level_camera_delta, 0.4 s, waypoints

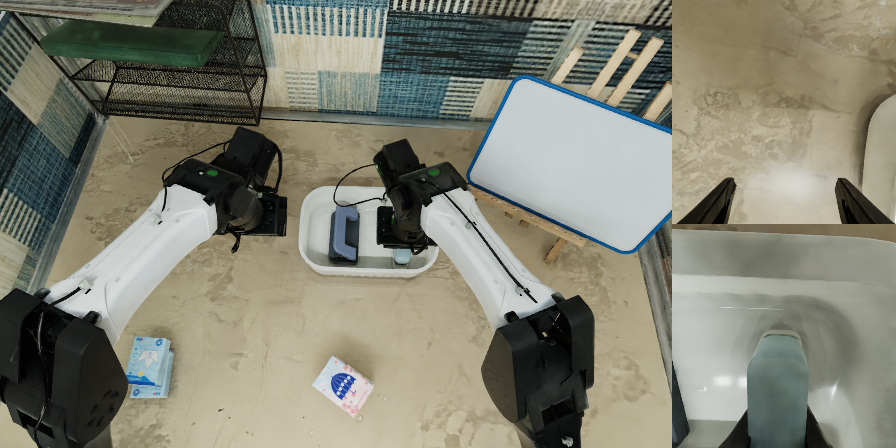R 115 737 314, 0 99 13, 100 0 -4, 27. L -146 689 330, 1 95 30, 100 0 -4, 71. Camera 762, -1 91 42, 100 1 0

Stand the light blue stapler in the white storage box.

R501498501500501500517 L500501500501500500501
